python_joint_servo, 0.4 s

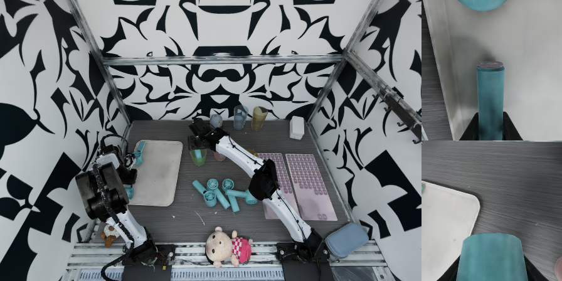R joints 46 151 152 -51 7 28, 475 137 120, 53 36 -77, 30 -93 -23, 53. L joints 27 104 65 -44 4 31, 309 451 28, 12 -1 -99, -6 -100 0, 22. Camera -119 66 887, 62 -1 -78, -1 -100 0
right.servo_j([0.804, 2.641, 2.644, -0.889, 0.129, 0.495])
right.gripper.move(0.053)
left.servo_j([0.465, 1.813, 1.142, -0.770, 0.078, 0.533])
left.gripper.move(0.022)

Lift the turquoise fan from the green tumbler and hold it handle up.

right.servo_j([0.806, 2.585, 2.587, -0.858, 0.136, 0.490])
right.gripper.move(0.040)
left.servo_j([0.464, 1.823, 1.121, -0.744, 0.086, 0.529])
left.gripper.move(0.012)
